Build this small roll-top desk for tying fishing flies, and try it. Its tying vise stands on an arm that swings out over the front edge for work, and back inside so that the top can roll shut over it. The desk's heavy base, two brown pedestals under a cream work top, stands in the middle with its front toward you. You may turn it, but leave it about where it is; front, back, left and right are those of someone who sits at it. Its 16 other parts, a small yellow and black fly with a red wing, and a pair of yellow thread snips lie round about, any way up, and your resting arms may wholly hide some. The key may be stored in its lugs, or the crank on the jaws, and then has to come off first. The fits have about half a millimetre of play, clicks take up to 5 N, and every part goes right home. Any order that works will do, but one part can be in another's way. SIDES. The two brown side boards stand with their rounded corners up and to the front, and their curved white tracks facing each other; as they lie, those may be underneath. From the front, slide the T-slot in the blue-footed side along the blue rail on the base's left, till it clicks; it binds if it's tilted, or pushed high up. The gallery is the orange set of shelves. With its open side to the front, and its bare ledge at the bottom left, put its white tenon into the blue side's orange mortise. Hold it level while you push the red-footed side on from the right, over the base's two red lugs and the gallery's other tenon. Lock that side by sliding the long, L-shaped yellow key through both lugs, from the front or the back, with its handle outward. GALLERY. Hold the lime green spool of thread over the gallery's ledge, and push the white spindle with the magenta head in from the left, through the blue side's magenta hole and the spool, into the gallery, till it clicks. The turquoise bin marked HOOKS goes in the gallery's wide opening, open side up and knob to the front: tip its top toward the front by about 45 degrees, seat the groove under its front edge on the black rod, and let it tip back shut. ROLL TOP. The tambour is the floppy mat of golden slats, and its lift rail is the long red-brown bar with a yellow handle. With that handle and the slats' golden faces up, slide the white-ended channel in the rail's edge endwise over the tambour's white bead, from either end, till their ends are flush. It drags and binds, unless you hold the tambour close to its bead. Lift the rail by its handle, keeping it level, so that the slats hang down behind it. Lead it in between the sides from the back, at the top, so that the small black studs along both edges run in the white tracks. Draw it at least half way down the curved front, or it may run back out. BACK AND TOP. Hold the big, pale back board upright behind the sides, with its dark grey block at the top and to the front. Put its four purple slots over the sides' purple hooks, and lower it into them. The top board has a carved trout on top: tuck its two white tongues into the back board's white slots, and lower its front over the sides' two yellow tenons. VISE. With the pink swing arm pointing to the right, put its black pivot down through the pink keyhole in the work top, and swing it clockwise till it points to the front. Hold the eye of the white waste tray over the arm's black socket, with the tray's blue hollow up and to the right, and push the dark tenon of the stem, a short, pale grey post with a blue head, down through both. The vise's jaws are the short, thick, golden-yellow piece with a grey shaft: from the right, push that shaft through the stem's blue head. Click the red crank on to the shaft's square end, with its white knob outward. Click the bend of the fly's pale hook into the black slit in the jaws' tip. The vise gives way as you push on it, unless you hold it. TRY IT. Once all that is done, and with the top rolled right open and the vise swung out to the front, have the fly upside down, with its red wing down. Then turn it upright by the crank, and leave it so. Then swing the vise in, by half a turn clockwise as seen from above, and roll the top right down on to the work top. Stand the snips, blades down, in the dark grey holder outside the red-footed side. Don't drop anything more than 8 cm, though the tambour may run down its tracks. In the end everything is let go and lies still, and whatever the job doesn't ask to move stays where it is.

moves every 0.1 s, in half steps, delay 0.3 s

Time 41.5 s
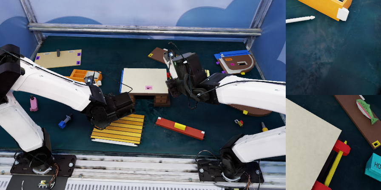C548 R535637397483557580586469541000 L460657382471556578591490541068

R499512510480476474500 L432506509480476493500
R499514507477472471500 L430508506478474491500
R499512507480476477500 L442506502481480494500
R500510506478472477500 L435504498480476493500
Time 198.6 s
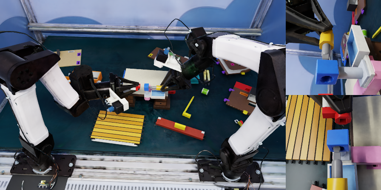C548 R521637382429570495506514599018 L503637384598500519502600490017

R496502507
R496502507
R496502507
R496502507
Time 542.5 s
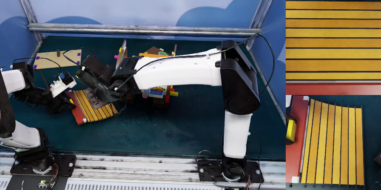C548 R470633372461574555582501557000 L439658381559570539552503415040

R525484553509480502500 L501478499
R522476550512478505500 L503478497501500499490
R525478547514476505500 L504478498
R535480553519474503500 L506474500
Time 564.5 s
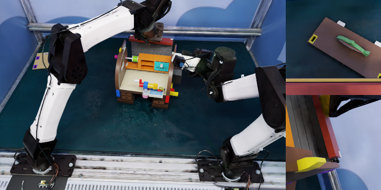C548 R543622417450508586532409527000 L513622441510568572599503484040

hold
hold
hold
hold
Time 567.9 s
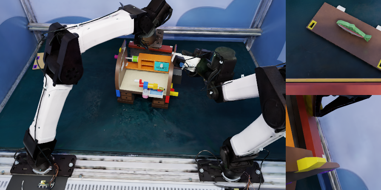C548 R543622417450508586532409527000 L512626435509572569598505482040

L485474463506496497490
L485478460
L486482465
L486488465
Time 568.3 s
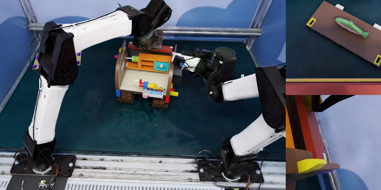C548 R543622417450508586532409527000 L512625431510571570599503483040

L486492465
L486494465
L485496463
L485498463
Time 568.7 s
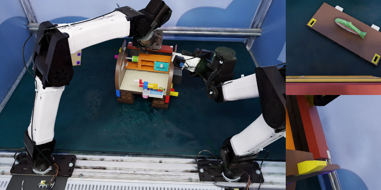C548 R543622417450508586532409527000 L511623429510569572599502483040

L484498464
L486498468
L487498475
L489498479
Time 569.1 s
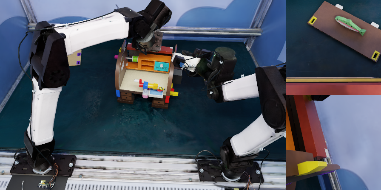C548 R543622417450508586532409527000 L511622425510569572599503483040

L488498481
L488498481
L488498481
L491498483
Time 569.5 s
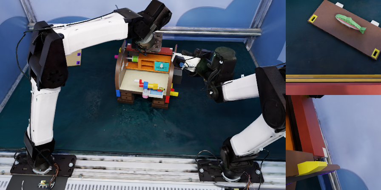C548 R543622417450508586532409527000 L511622425510569572599503483040

L492498490
L495500493
L495500493
L496500496
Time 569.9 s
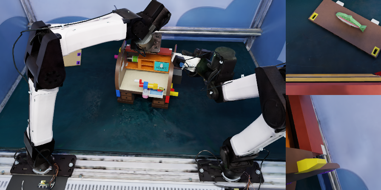C548 R543622417450508586532409527000 L510622423510569572599502484040

L497500497
hold
hold
hold
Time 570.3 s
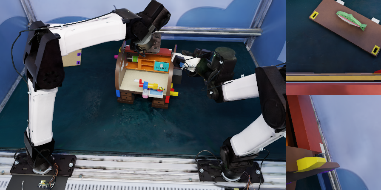C548 R543622417450508586532409527000 L509622422510569571599502484040

hold
hold
hold
hold
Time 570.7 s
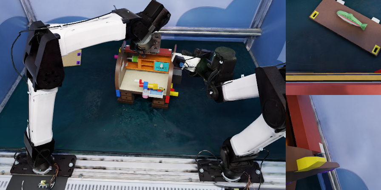C548 R543622417450508586532409527000 L509622422510569571599502484040

hold
hold
hold
hold
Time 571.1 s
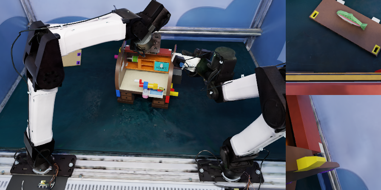C548 R543622417450508586532409527000 L509622422510569571599502484040

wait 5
L499498499
L497498494
L497498489500498500490
L495498485
L493500475
L493504469
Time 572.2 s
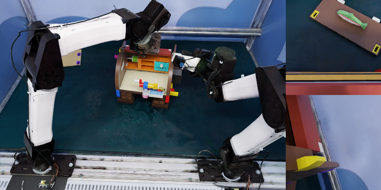C548 R543622417450508586532409527000 L509622422510570571599503484040

L497500473503498497490
L502494480505498494490
L503488484508498494490
L503484484512498492490
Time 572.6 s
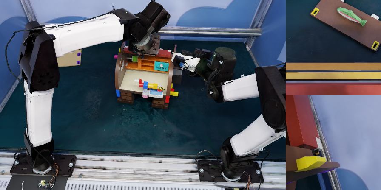C548 R543622417450508586532409527000 L508621419510569571599503484040

L504484487515498492490
L504484490517498491490
L505484494517496491490
L506484497518496492490
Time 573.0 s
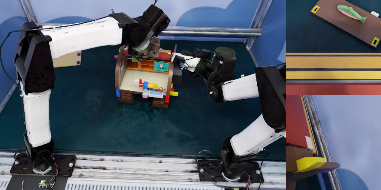C548 R543622417450508586532409527000 L508622416510568573599503484040

L506484497518496492490
L504484498519498491490
L504484498519498491490
L504484498519498491490
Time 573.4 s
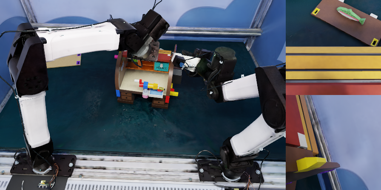C548 R543622417450508586532409527000 L508622413510564576599503484040

L506482497519496491490
L504482498519496491490
L504482498519498491490
L504484498518498492490
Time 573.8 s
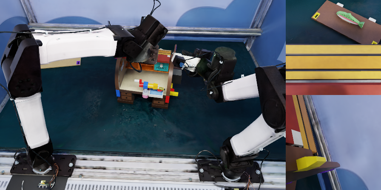C548 R543622417450508586532409527000 L507622412511560580599503484040

L504486496517498493490
L504488496515498492490
L504488498512498492490
L503492497511498494490
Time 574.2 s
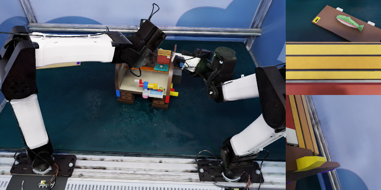C548 R543622417450508586532409527000 L507622410512554583599503484040

L503494497510498495490
L501496496510498495490
L501498496508500497490
L501498499506500497490
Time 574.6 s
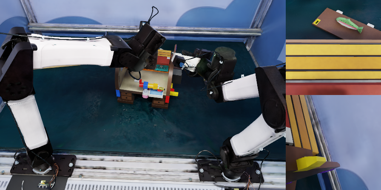C548 R543622417450508586532409527000 L507622409512552584599503484040

hold
L501496501
L503498500
L503496500
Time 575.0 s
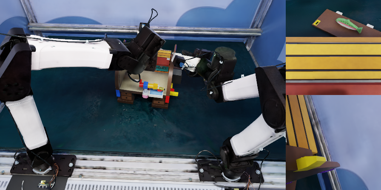C548 R543622417450508586532409527000 L507623408513551585599503484040

L501496501
L501496501
L503496503
L503496503
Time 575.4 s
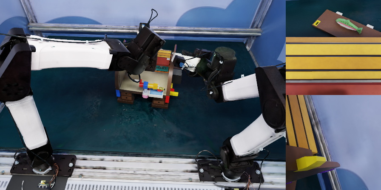C548 R543622417450508586532409527000 L507623408513550585599503484040

L501498501
L501498501
L501496501
hold
L501496501
